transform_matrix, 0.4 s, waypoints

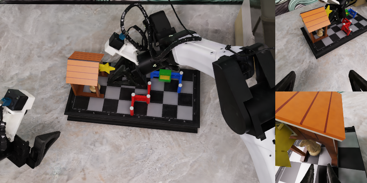R 401 70 60, -20 88 -44, 96 8 -29, 22. L 227 213 147, 68 -47 -56, -57 -82 -1, 92. Camera -24 -11 731, 50 1 -87, 1 -100 -1
right matrix: 0.217 0.955 -0.200 0.401 0.474 0.076 0.877 0.070 0.853 -0.286 -0.437 0.060; gripper: 0.022
left matrix: 0.459 -0.568 0.683 0.227 -0.323 -0.823 -0.467 0.213 0.828 -0.006 -0.561 0.147; gripper: 0.092

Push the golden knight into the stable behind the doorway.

right matrix: 0.125 0.981 -0.147 0.423 0.461 0.073 0.884 0.067 0.878 -0.178 -0.444 0.077; gripper: 0.040
left matrix: 0.459 -0.568 0.683 0.228 -0.323 -0.823 -0.467 0.213 0.828 -0.006 -0.561 0.147
